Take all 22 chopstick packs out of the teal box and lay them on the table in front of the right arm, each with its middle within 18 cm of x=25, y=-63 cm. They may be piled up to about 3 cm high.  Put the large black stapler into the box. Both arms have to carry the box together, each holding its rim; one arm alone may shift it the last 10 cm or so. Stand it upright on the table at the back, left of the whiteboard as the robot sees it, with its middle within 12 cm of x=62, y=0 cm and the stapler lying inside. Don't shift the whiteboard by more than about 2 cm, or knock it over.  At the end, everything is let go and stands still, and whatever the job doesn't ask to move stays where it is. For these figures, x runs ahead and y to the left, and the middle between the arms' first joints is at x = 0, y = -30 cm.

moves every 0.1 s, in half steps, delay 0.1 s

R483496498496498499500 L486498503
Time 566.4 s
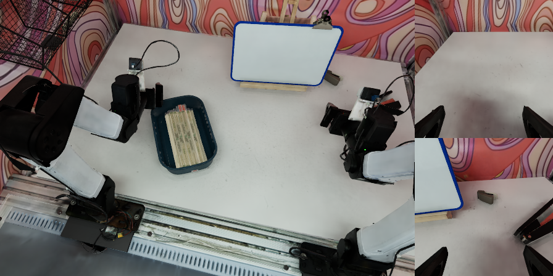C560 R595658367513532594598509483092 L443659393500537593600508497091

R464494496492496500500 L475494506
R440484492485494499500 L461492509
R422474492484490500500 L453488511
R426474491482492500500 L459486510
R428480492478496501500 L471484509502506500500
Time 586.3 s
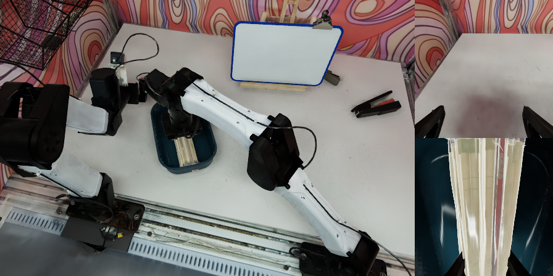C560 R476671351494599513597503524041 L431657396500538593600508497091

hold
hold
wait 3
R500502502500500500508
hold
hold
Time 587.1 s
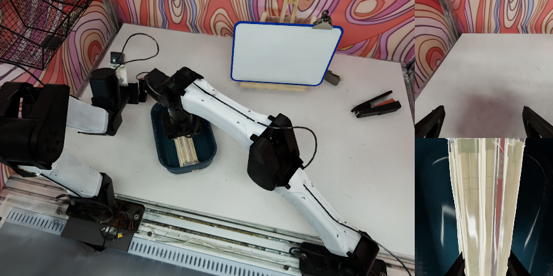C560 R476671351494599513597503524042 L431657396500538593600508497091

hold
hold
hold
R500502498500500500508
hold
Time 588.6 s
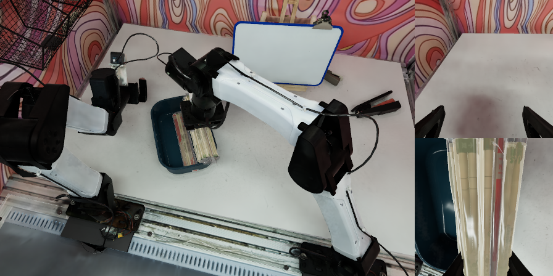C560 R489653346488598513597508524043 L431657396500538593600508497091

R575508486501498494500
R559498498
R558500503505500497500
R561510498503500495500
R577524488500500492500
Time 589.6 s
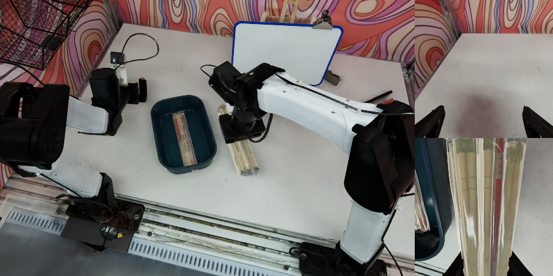C560 R516659339496599511597501524043 L431657396500538593600508497091

R538548505
R539548507507498504500
R553560498
R541548500
R546530501
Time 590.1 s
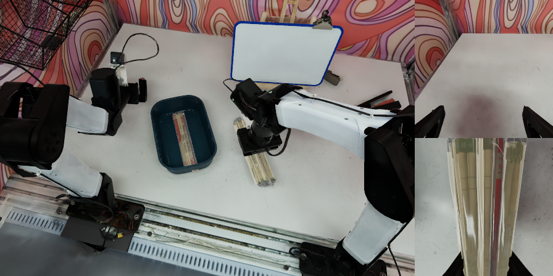C560 R528669335497599511597500523043 L431657396500538593600508497091

R553514500505496505500
R574508491
R557508490
R554510487
R558514484
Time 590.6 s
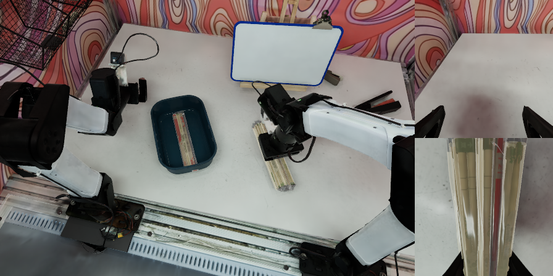C560 R541670334497599514597500522043 L431657396500538593600508497091

R573514478
R558512484
R554510485
R559512480497494503500
R574514472497494503500
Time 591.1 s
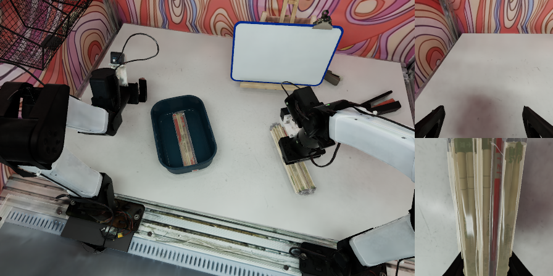C560 R555670331497599515597499522043 L431657396500538593600508497091

R557512480497496503500
R553512479497492503500
R556514478495492505500
R571514471493494506500
R554512477495494505500
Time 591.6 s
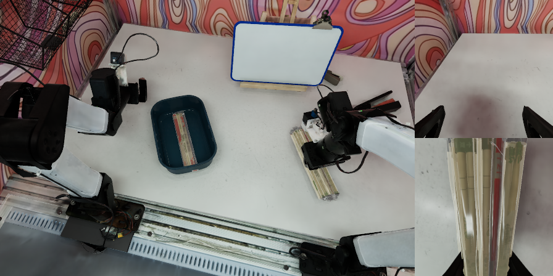C560 R570670327498599515598499521043 L431657396500538593600508497091

R550512476495490505500
R553514473493490506500
R566516468494492508500
R549516472493492506500
R545514473494488508500
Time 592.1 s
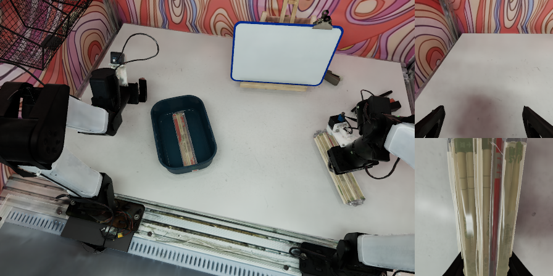C560 R586670324499599515598498519043 L431657396500538593600508497091

R547514474494488508500
R553514473494492510500
R546512479496492509500
R529518485496490509500
R519522491496490511500
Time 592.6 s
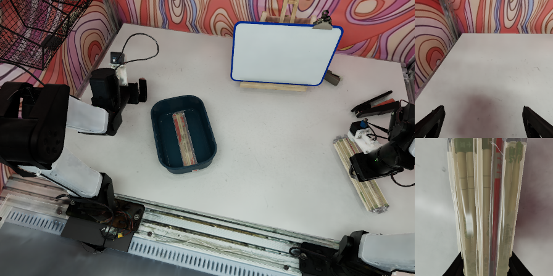C560 R598670319500599515598497520043 L431657396500538593600508497091

R513526495496492511500
R509526496496494511500
R506522501498494511500
R499526502498496511500
R493530504498496511500
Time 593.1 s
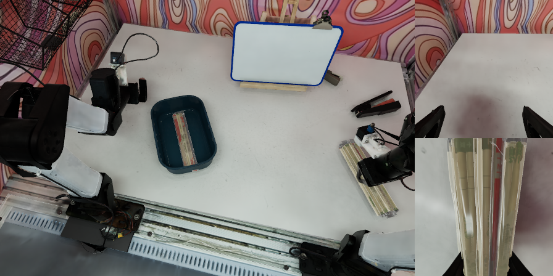C560 R603672317499599513597498523043 L431657396500538593600508497091

R491532504498498511500
R488532503498498511500
R487530499498500511500
R487526497496500511500
R485524497496500511514
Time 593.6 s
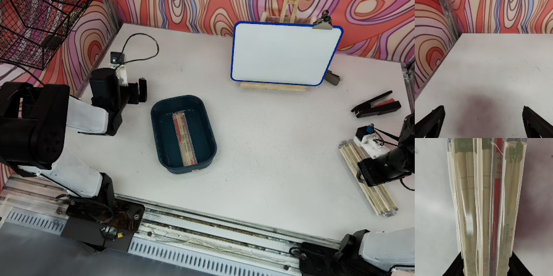C560 R604673318499599514597497524043 L431657396500538593600508497091

R485522497496500511514
R485520495496500511525
R486518495496500511517
R490510494496500507526
R495504497499500504518
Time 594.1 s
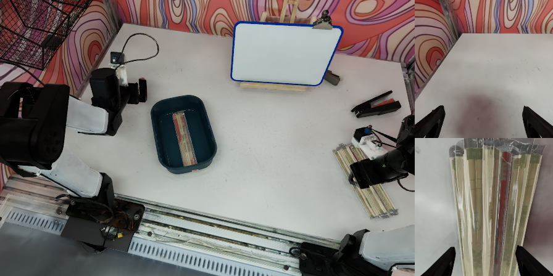C560 R603675318496599514597501525077 L431657396500538593600508497091

R499502496499500502509
R501504496
R501504496
R501504496
R501504496
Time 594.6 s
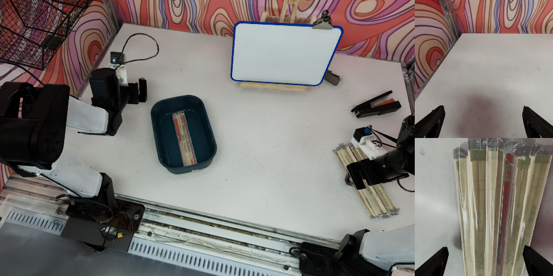C560 R602675318494599514597502525090 L431657396500538593600508497091

R501504496
R499504496
R499504496
R501504496
R501504498
R500504498
R501502498
R501502498
R500488498
R501472498
R502438500
R502406500
R488378509
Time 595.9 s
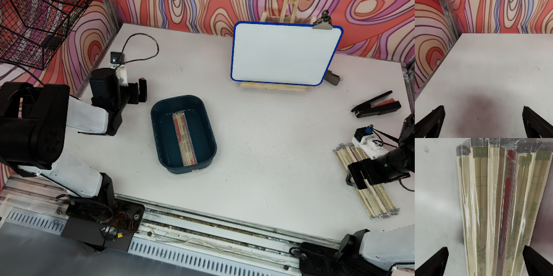C560 R602673318493599512597504525090 L431657396500538593600508497091

R469366507
R437400505
R413438504499502502500
R406466502497506505500
R410474509499510502500
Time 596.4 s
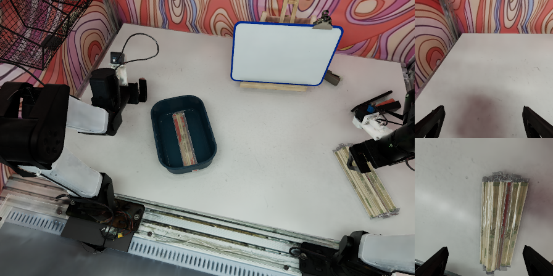C560 R594656322493599513596503528090 L431657396500538593600508497091

R413474515504512501500
R414474520506512501500
R446474515508514498500
R447474519510514498500
R438474525510512498500
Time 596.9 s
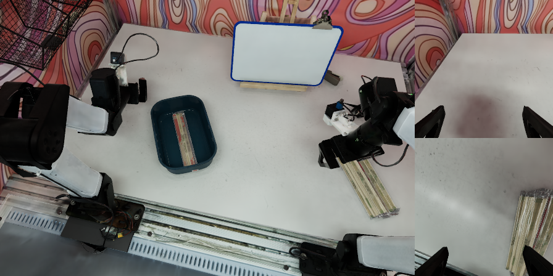C560 R577656323490599510596506528090 L431657396500538593600508497091

R419472532512508499500
R443472530512508499500
R446474533513512501500
R437476536513512501500
R415474541513508501500
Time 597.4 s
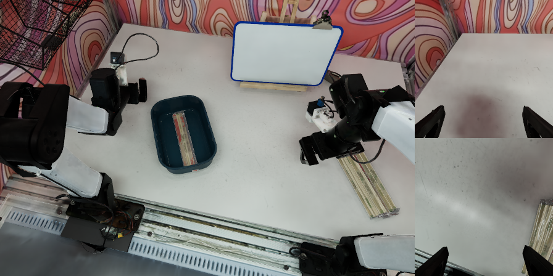C560 R565656325491599510596507526090 L431657396500538593600508497091

R437474536513508501500
R439472537513510503500
R433474537513510503500
R415474539513508503500
R434474532513506503500
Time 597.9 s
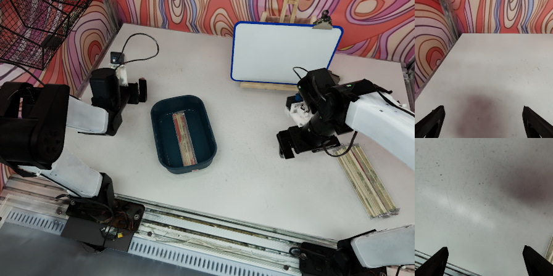C560 R551656329490599510596507526090 L431657396500538593600508497091

R436474532513508503500
R430472535514510505500
R411472540514508505500
R429474531514506505500
R431472531514508505500
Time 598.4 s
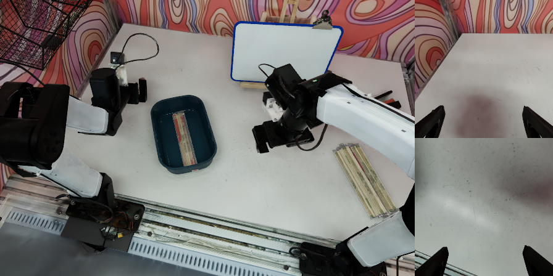C560 R537656333489599511596508526090 L431657396500538593600508497091

R429472531513508503500
R410470538514506505500
R430474527511504504500
R434474526511506504500
R430472527511508504500
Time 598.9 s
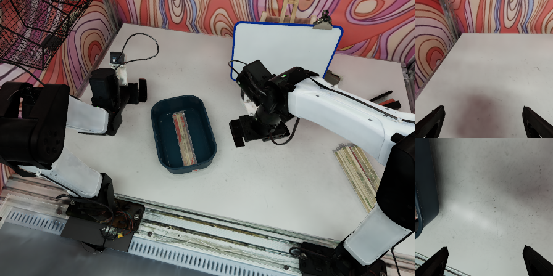C560 R524656337488598513596509525090 L431657396500538593600508497091

R411472532511506504500
R431474521511504504500
R434476518509506504500
R431474521509506502500
R410472530511506504500
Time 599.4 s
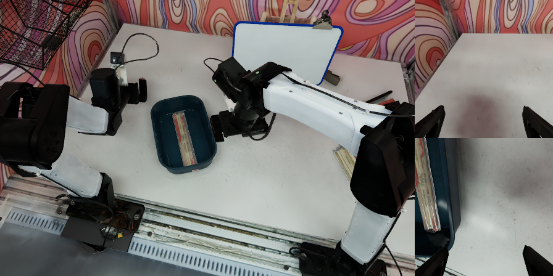C560 R511655341487598514596510524090 L431657396500538593600508497091

R431474521509504504500
R437476513507504502500
R434474516507506502500
R413472525509506504500
R431478512509504502500
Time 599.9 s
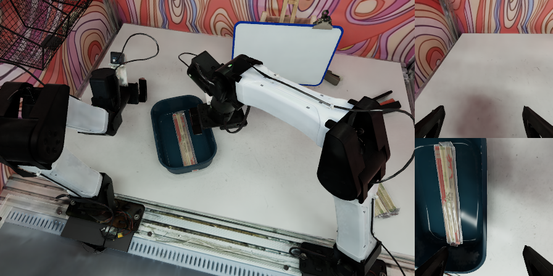C560 R496655347485598516597511524090 L431657396500538593600508497091

R442478506506504501500
R452476507506504501500
R446474515507504502500
R450478508507504502500
R459480502506504501500
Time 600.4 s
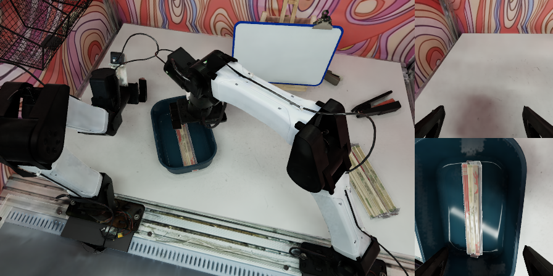C560 R485655350483597517596513524090 L431657396500538593600508497091

R472480496506502499500
R475478500506502499500
R477478499506502501500
R476478502506502501500
R475480500506502501500
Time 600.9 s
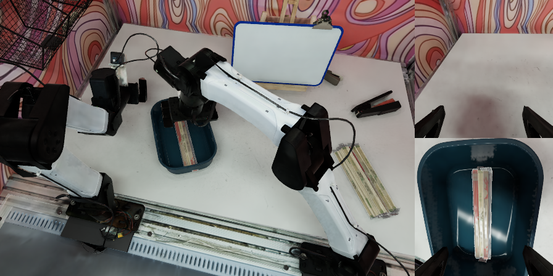C560 R480655351483597517596513523090 L431657396500538593600508497091

R471480501506502501500
R475480498506502501500
R482480494506502499500
R490480492506502499500
R492480494506502499500
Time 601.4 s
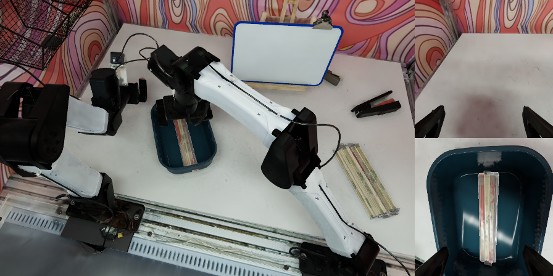C560 R477655352483597517596513523090 L431657396500538593600508497091

R492480494506502501500
R491480496508502500500
R491480496509502502500
R491480496507502502500
R494480499505502503500
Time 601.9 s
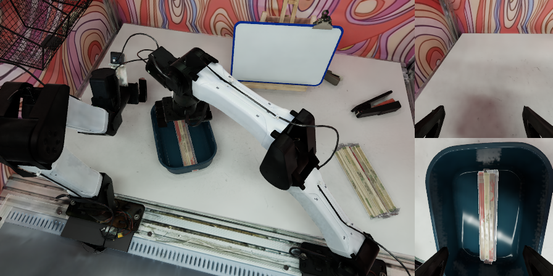C560 R476655351485597518597511523090 L431657396500538593600508497091

R497480503505502503500
R499480504505500503500
R501484504
R500486502
R498486500
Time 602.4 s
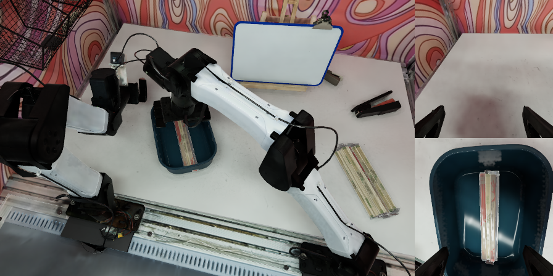C560 R476654351484597520597511522090 L431657396500538593600508497091

R500490500
R502492500
R502496500
R502496500
R502496500
R502496500
hold
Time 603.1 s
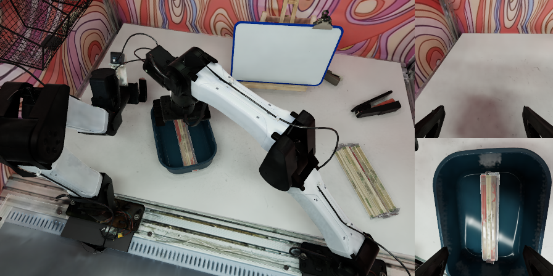C560 R476653351484597520597512522090 L431657396500538593600508497091

hold
R500504500
R500508500
R500508500
R500524500499500496495
R498542500498502492495
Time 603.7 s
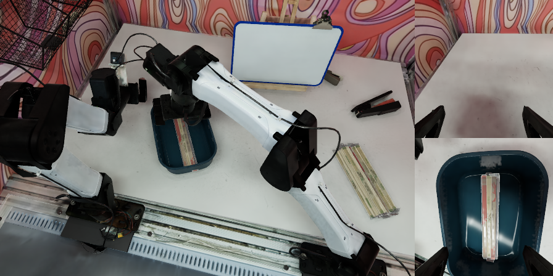C560 R476652351483596521597512523089 L431657396500538593600508497091

R498570500497502488495
R495588503497502486495
R494600501496502482495
R492604500494500483495
R494604499492500483495
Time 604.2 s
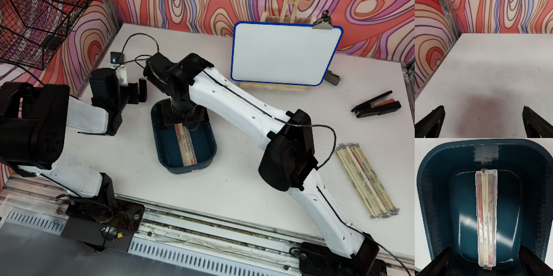C560 R476659351488597519597507522080 L431657396500538593600508497091

R494592499490502486495
R494570501493502489495
R496558499496502493495
R501554494496502493495
R502556493496502493495
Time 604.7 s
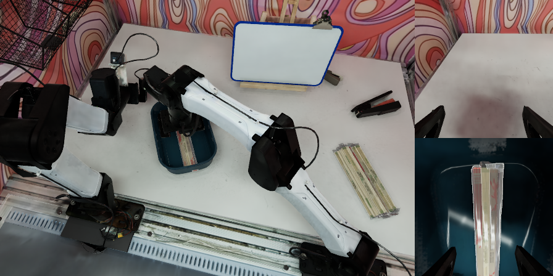C560 R475670352493598516597503523071 L431657396500538593600508497091

R501546496497502495495
R498542499499502496495
R498540499499502496495
R499544496499502496495
R499544496499500496495
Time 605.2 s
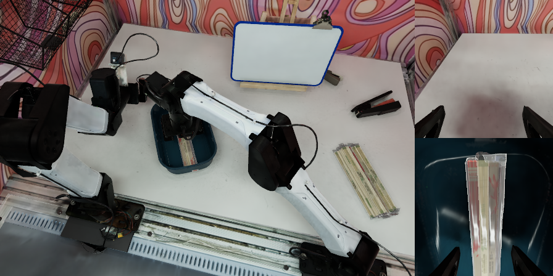C560 R476674352495599515597502523062 L431657396500538593600508497091

R499538496
R496522499
R494516499
R496516499
R498516499500502498495
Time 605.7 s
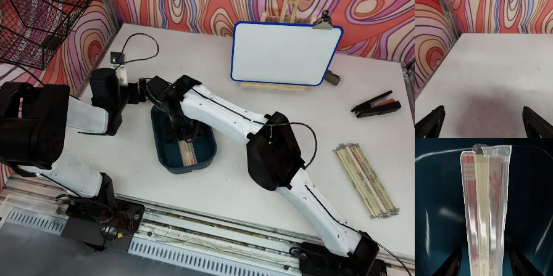C560 R476677351495599515597501523058 L431657396500538593600508497091

R497516497500502498495
R497516497500502498495
R497516497500502498495
R500516498500502498495
R501514498500502498495
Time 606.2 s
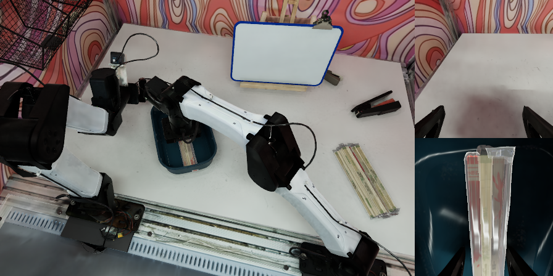C560 R475677351495599516597502523049 L431657396500538593600508497091

R504514499497502497495
R505514497497500497495
R505512497497500497495
R503512497498500499495
R503512497498500499495
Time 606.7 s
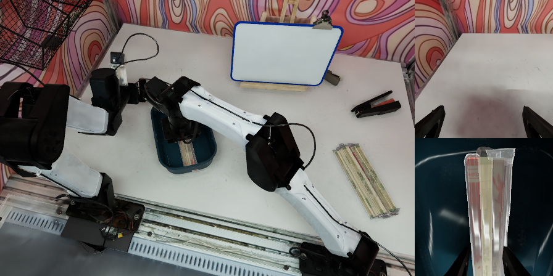C560 R475677352495599516598501522040 L431657396500538593600508497091

R505512495498500499495
R505512495498500499495
R505512495497500497495
R505512495495500497495
R505512495495500497495
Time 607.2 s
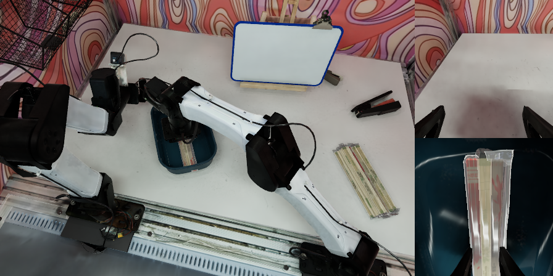C560 R475677352495598517598501522032 L431657396500538593600508497091

R503512495496500499495
R503510495498500499495
R503510495498500499495
R505512495495500497495
R505512495495500497508
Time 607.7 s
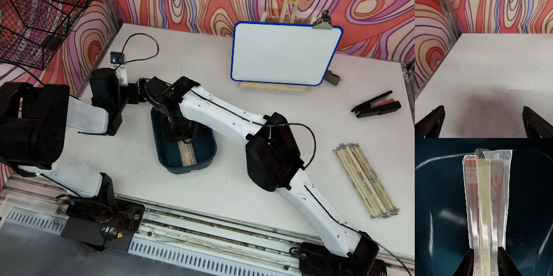C560 R475677352495598517598501522029 L431657396500538593600508497091

R505512495
R503510497
R503510497
R503510497
R503510495
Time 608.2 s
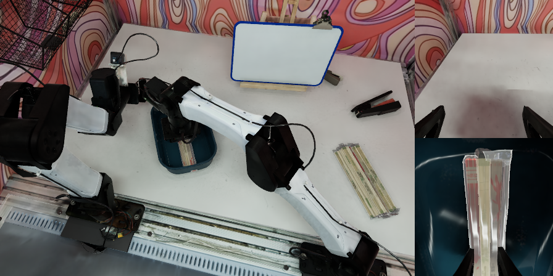C560 R475677352495598517598501522029 L431657396500538593600508497091

R503510497
R503510497
R503510497
R503510497
R503510497
R503510497
R503510497
R503504497
R503498497
R503494497
R503492497
R503490497
